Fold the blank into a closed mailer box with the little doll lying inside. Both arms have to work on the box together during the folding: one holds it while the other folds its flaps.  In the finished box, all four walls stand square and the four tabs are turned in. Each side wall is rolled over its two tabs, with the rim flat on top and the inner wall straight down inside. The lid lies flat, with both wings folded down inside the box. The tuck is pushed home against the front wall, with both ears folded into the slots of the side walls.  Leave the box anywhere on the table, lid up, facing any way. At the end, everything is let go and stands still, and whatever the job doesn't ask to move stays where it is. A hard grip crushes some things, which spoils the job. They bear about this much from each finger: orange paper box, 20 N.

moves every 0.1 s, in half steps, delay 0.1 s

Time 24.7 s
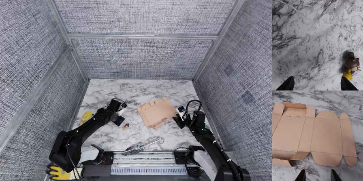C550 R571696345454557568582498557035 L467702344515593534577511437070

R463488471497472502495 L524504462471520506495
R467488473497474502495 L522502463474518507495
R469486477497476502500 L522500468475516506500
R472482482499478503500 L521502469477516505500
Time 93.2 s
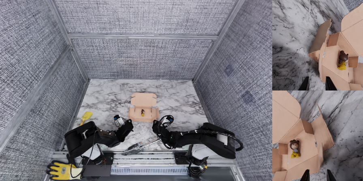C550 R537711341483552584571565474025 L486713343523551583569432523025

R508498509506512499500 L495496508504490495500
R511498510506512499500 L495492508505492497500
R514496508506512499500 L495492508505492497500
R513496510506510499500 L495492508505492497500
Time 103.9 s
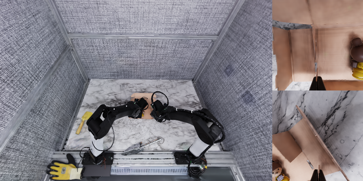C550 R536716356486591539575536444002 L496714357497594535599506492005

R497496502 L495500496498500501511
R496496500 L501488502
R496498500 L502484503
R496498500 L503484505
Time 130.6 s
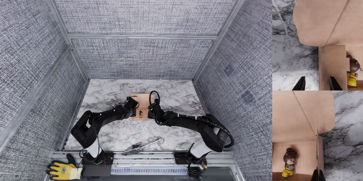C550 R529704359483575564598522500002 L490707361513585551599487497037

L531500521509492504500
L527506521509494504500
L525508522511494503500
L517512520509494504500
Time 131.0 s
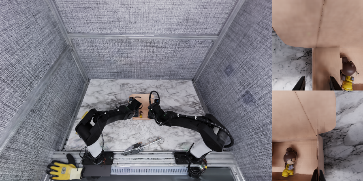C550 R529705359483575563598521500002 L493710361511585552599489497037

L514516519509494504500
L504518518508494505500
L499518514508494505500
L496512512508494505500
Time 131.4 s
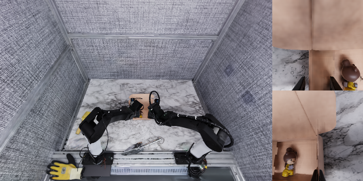C550 R529705359483575563598521500002 L495713362509585552600491497037

L491512508507496507500
L487514506505496509500
L483516506504496510500
L484514505504496510500
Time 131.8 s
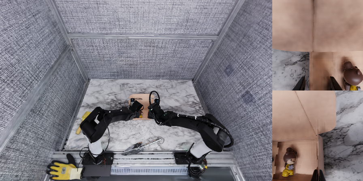C550 R529705359483575563598521500002 L494715363509584554600492497037

L486516504503496512489
L489518502502496515489
L488520503502496515493
L490514504503496512500
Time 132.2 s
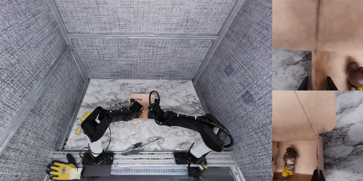C550 R529705359483575563598521500002 L493717362506584553600494498027

L493506504504496510500
L496502505504498510500
L496502505502498508500
L496502505502498508500
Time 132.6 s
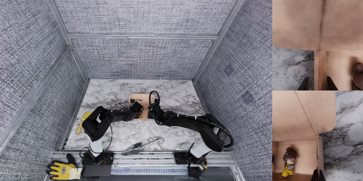C550 R529705359483575563598521501002 L493718362504585553600496498027

L498502504504498507500
L498500504503498505500
L500496504
L500494504
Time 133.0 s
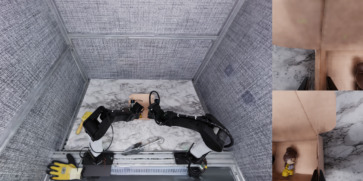C550 R529705359483576563598522501002 L492719362502584554600499498027

L500496504
hold
hold
hold
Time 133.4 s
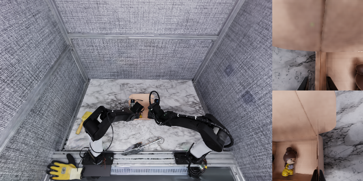C550 R529705359483576563598522501002 L492718363501584555600499499027

L500498500500496500481
L497498499501492502481
L501498497501494502490
L502500496
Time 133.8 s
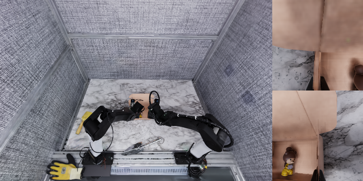C550 R529705359483575563598522501002 L492717363500583555600500500009

L502502496
L502502496
L502502496
L502500496
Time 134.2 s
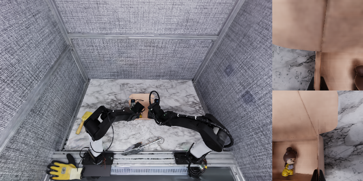C550 R529705359483575563598522501002 L492718363499583555600501501007

L502500496
hold
hold
hold
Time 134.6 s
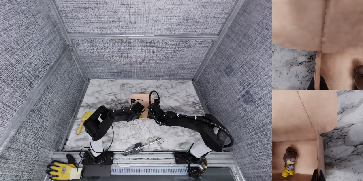C550 R529705359483575563598522501002 L492718363498583555600501501007

hold
R500498500500500500517 L502500499499502498508
R500498500500500500517 L502500499499502498508
R500498500500500500509 L503500501501502497506
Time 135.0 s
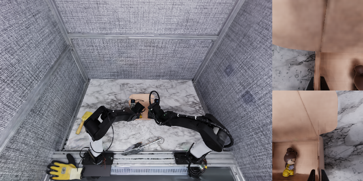C550 R529705359483575563598522501014 L492718363498583555600501502012

hold
hold
hold
R507500493495500496500 L509492504505500485500
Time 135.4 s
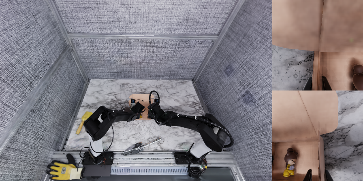C550 R529705359483575563598522501018 L493718363499583555600500501014

R515500486488498491500 L518484506508500474500
R517486485487496490505 L514474501510498463500
R517474485484494489505 L512460500514496454500
R518464487485494491506 L498462501512494462500
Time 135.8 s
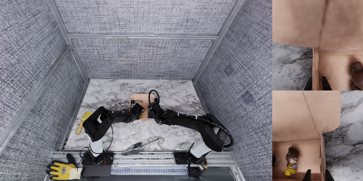C550 R529703359484578561598520500021 L494718361507582556600491500015

R519458486485492491500 L487470501508492474500
R521462492491492496508 L490480504505494485500
R521466496496490500506 L492488502504496491500
R534482498496492500509 L495488503503496493500
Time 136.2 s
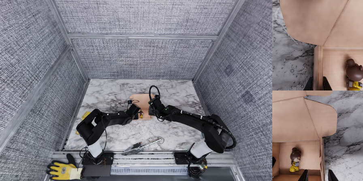C550 R531697360485580558598518501030 L493715360515580559598480501015

R543492497497492502507 L494488506503496493500
R533508512502494503500 L494488506503496493500
R520526525506494506500 L494488506504496495500
R503550520500498500500 L493490504502496496500
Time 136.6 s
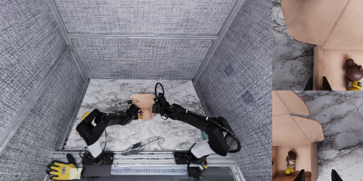C550 R537694363483579559598520501038 L493715361516579559598479501015

R491566508493502493500 L497492502
R470562497490500492500 L497498502
R455540492494498494500
R455522495500498496500
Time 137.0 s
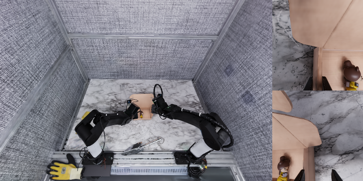C550 R535701365485580558598519500038 L493714361517578560597477502015

R468528494498500492500
R481530495496502490500
R485530498498502489500
R486530497499502491500
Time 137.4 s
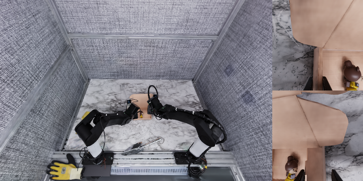C550 R528704365485580558599517502038 L493714361517578560597477503015

R487532498500502493500
R493536500500502493500
R496538500502502492500
R503536501502500492500
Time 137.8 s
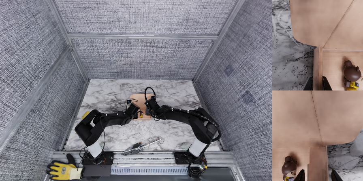C550 R526708365488581557599513502038 L493714361517578560597477503015

R506534499502500492500
R510530496500500493500
R516532492499500491500
R523536488498500489500
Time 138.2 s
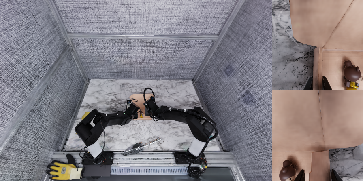C550 R525710366489580558599513502038 L493714361517578560597477503015

R528538488497500488500
R523534488497500488500
R520534490496500486488
R519536488495500484488
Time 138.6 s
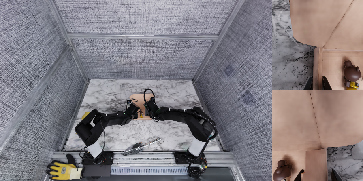C550 R527712366490581558599511502036 L493714361517578560597477503015

R519538488496500482493
R517530490496498486500
R514524489497498488500
R513520490496498490500
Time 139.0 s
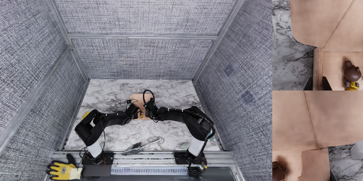C550 R528715366493581558600508501027 L493714361517578560597477503015

R513520490496500490500
R513520490496500490500
R513520490496500490500
R513518490496498490500
